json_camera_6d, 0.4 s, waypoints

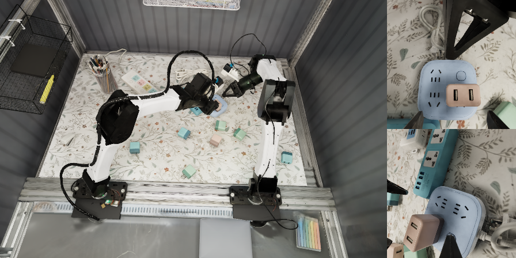R 147 -159 1023, -76 37 53, 38 -41 83, 0. L 81 -121 980, 53 -3 85, 61 70 -36, 65. Camera 900, 2 -47 -88
{"right": {"position": [0.147, -0.159, 1.023], "rotation": [-0.522, -0.835, -0.173, 0.380, -0.409, 0.829], "gripper": 0.000}, "left": {"position": [0.081, -0.121, 0.980], "rotation": [0.587, -0.709, -0.390, 0.615, 0.704, -0.355], "gripper": 0.065}}

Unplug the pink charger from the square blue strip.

{"right": {"position": [0.138, -0.162, 1.021], "rotation": [-0.444, -0.877, -0.186, 0.350, -0.360, 0.865], "gripper": 0.000}, "left": {"position": [0.091, -0.118, 0.980], "rotation": [0.606, -0.693, -0.391, 0.585, 0.721, -0.372], "gripper": 0.064}}
